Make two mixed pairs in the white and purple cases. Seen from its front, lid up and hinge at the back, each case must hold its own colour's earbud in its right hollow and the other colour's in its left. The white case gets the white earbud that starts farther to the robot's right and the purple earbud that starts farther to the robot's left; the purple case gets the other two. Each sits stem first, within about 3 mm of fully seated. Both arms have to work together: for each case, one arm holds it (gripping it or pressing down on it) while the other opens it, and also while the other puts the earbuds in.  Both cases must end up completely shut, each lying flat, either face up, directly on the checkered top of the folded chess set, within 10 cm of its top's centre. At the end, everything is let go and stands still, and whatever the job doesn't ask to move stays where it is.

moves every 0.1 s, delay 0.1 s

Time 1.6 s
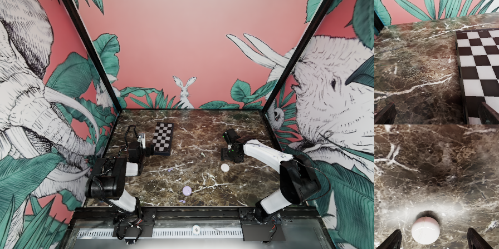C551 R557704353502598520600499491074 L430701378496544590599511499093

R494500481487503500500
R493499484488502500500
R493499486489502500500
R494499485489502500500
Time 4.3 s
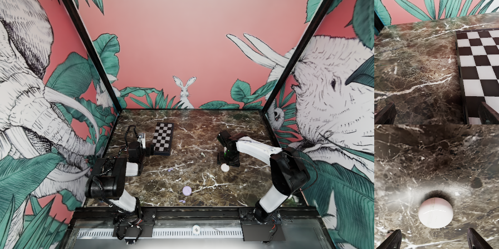C551 R552708345501600499599499486074 L430701378496544590599511499093

R501517498
R501515498
R501514498
R502515497
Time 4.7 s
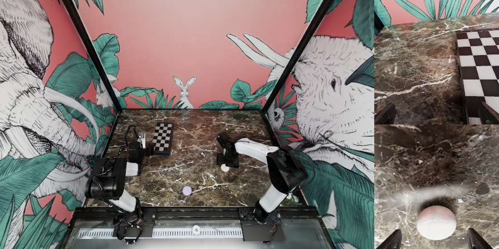C551 R552712345501600500599499485074 L430701378496544590599511499093

R502515496
R502514496
R502511496
R502508496
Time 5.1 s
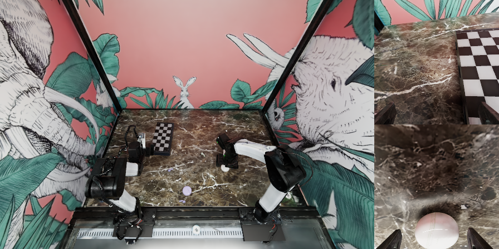C551 R552715345501600500599499485074 L430701378496544590599511499093

R502506496
R503506495
R503506495
R503506495
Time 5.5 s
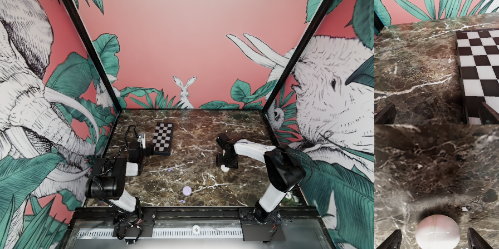C551 R552715345501600500599499485074 L430701378496544590599511499093

R502505496
R501503498
hold
hold
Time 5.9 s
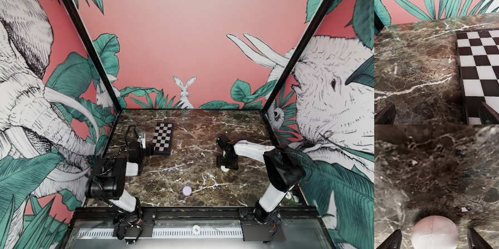C551 R552717344501600499599499485074 L430701378496544590599511499093

hold
hold
R501500500500500500460
R501500499500500500460
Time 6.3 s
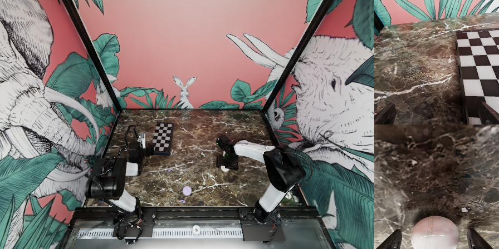C551 R552717344501600499599499485064 L430701378496544590599511499093

R501500500500500500460
R500500500500500500460
R500500499500500500460
R500500500500500500460
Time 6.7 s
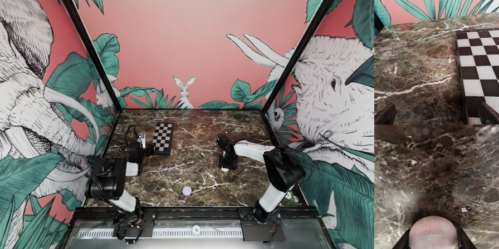C551 R552717344501600499599499485049 L430701378496544590599511499093

R500488500
R500477500
R498470500500503500490
R494464504501505500490
R487469507503512501490
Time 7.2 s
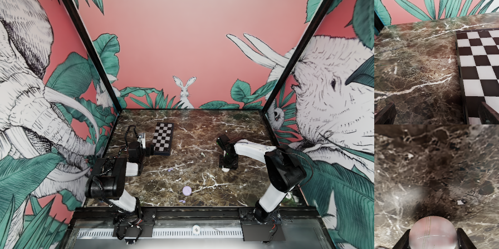C551 R552714343502600497599497484049 L430701378496544590599511499093

R483478507502518501490
R481486506501523500490
R479490507501526500490
R478494508500528500490
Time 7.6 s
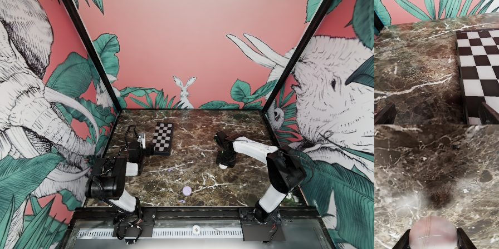C551 R548709345501600499596499472049 L430701378496544590599511499093

R478496508500529500490
R478495509500530500490
R478495509501530500490
R478495509501530499490
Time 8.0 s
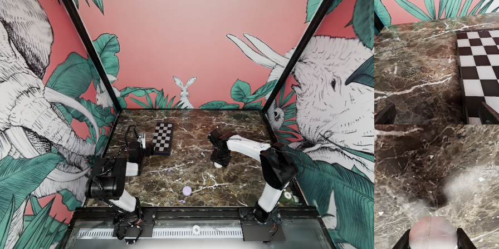C551 R541709347501600498584498445049 L430701378496544590599511499093

R478495508500530499490
R480498508500527499490
R484501507500524499490
R490506504500517499490
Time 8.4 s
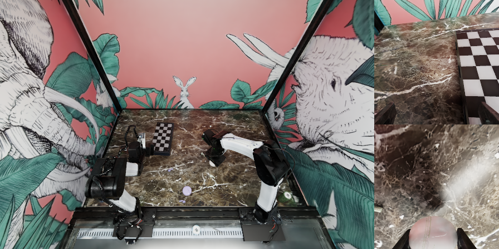C551 R534710350501600498566498425049 L430701378496544590599511499093

R494508504501511499490
R495507504502506500490
R496507504502503500490
R498508502
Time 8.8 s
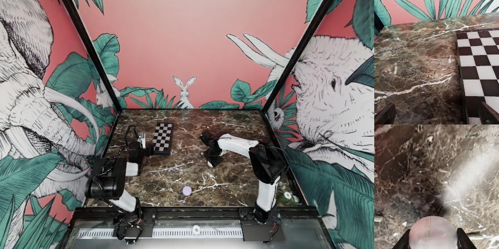C551 R533713350502600498558497418049 L430701378496544590599511499093

R499510501
R500510501
R499510501
R499506501
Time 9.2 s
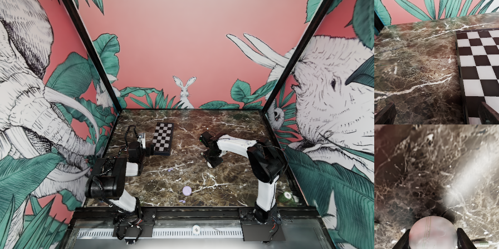C551 R533716350502600498557498418049 L430701378496544590599511499093

R499504501
hold
hold
hold
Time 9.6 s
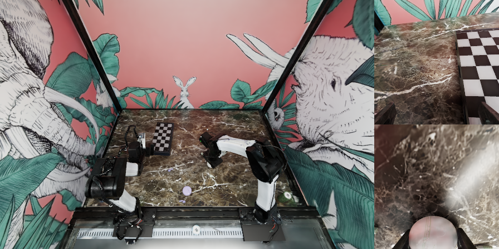C551 R532717351501600499557498418049 L430701378496544590599511499093

hold
hold
R501501500500500499522
R501501500500500499522
R501501500500500499520
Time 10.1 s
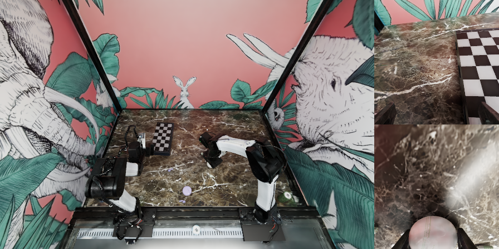C551 R532717351501600499557498418059 L430701378496544590599511499093

hold
R501498501
R501498501
R501498501
R501498501
R501498501
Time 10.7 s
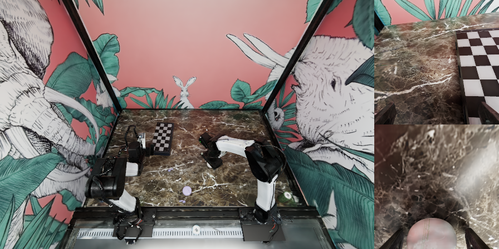C551 R532718350502600498557497418069 L430701378496544590599511499093

R501498501
hold
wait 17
R499489500
R499478500
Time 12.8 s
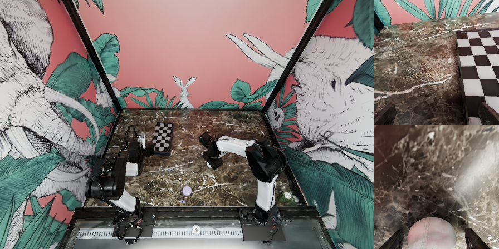C551 R533717350502600498557497418069 L430701378496544590599511499093

R498468501
R498463502
R498469497500496502500
R499477492500492503500
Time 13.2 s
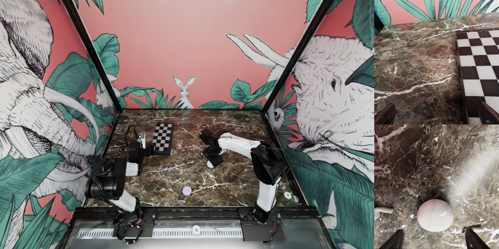C551 R532709351501600500557499418069 L430701378496544590599511499093

R497486487500485505500
R494491484501479507500
R492496480501474508500
R488499481502472510500
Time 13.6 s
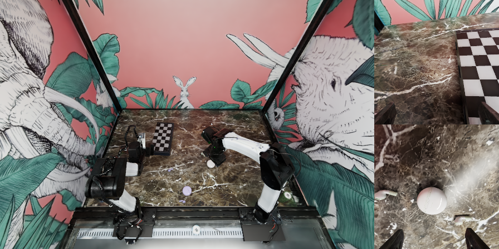C551 R532702349498600502564503423069 L430701378496544590599511499093

R485498484504471511500
R484497486505471512500
R483497487506471512500
R483497487507470513500
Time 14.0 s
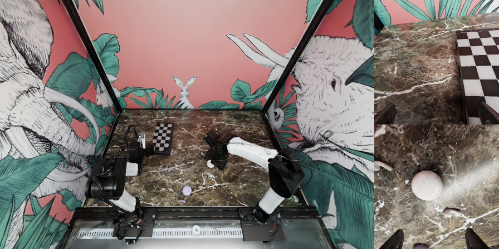C551 R531700342489599503582511444069 L430701378496544590599511499093

R483497487508470513496
R482496487508470513500
R481495488509470513500
R481495488509471512500
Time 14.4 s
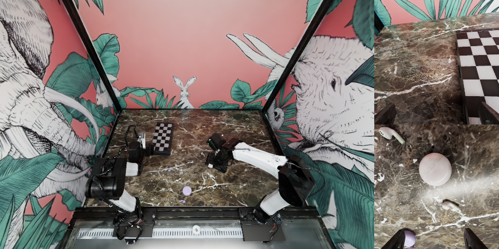C551 R530699337480598505592521468066 L430701378496544590599511499093

R482495488510471512500
R482495488510471512500
R482495488511471513500 L505500499499499500500
R481494487511471513500 L511500497498499499500
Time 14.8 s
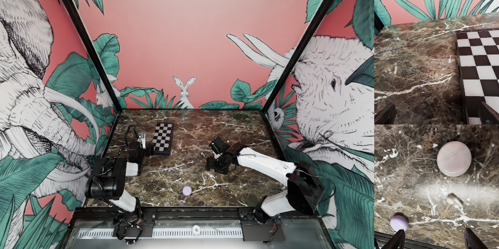C551 R528697332470595507595530494066 L430701378496544590599511499093

R481494487511471513495 L520501494496497498500
R481493487512470513495 L527499492495496498500
R481493488513471513500 L528497491495494497500
R481493487513471513500 L526497491494491497500
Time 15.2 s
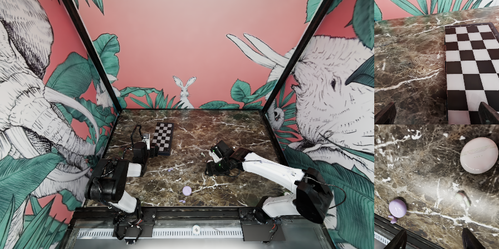C551 R526696327461592507591537520062 L438703376498548587599510496093

R482494492510478511500 L513497496496491498500
R482494493509479511500 L511496497496491498495
R483494493509481511500 L509497496497491499495
R484495491509481511500 L512495496497492499500
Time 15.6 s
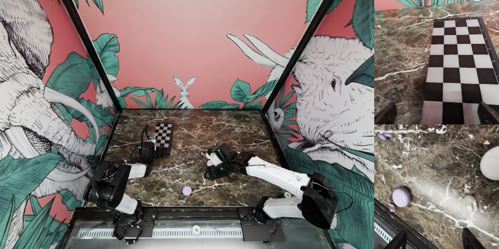C551 R525695324454589506582540541062 L445704373496554584600508500090

R485494493507485509500 L509493498499494499500
R485494496506486509500 L505492500499494499500
R485495496506488508500 L504492500500494499500
R486496495506488508500 L508492500500495499500
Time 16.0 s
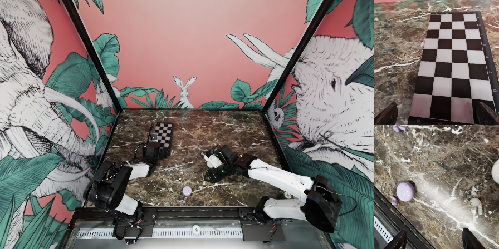C551 R524694322450587506576540551062 L449704372493557582600507503089

R487496495505489508500 L508491500500496499500
R487495496505489508500 L507492501500496499500
R487495496505489508500 L506491501500495499500
R487495496504489508500 L507491501501496499500
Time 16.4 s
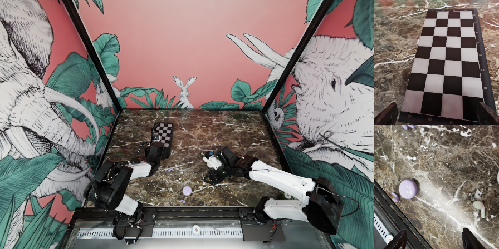C551 R523693320448585505571540558062 L452704371493559581600507504089

R487496496503491508500 L504492501501496499500
R488496498502493507500 L501493502501497500500
R489497498502495506500 L499492503502497500500
R489496499502495506500 L499491504502497500500
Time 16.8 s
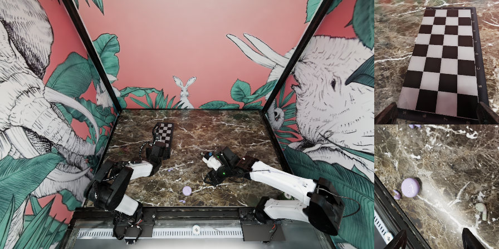C551 R523693319446584505567540563062 L454704370492560580600506506089

R489497499501496506500 L500491504502498500500
R490497500501496505500 L500491504502498500500
R493498500500498504500 L501492503
R496500500 L500494502
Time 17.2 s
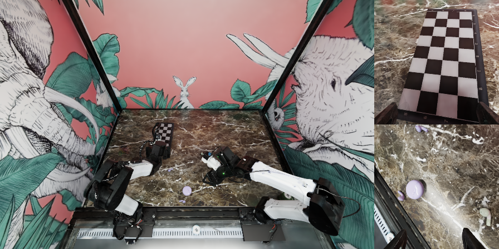C551 R521692319442581504563541565062 L454703371491560580600506507089

R499502499 L500497501
R500503499
R501503500
R501502500
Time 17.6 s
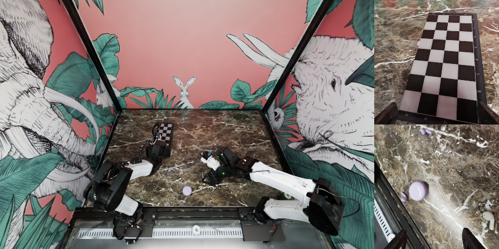C551 R520692319440580504562543566062 L453702371490559580599506508089

hold
hold
hold
R499499495504494501500 L511500497498499499500
R498497491509487504500 L521501493496497498500
